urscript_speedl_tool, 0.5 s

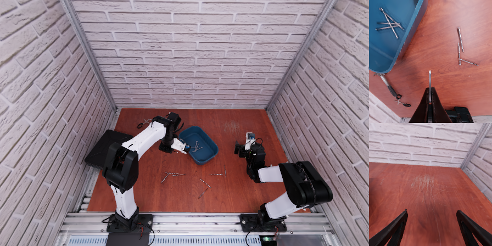R 365 791 503, 8 36 93, 99 -10 -5, 89. L -68 765 444, 4 99 9, -33 10 -94, 2. Camera 882, 1 77 64, 100 -1 0

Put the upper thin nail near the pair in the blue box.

speedl(in_tool([0.000, 0.000, 0.000, 0.00, 0.00, 0.00]), a=5) # right
rq_move(0) # right
speedl(in_tool([0.181, -0.185, 0.030, 0.39, 0.16, -0.16]), a=5) # left
rq_move(251) # left
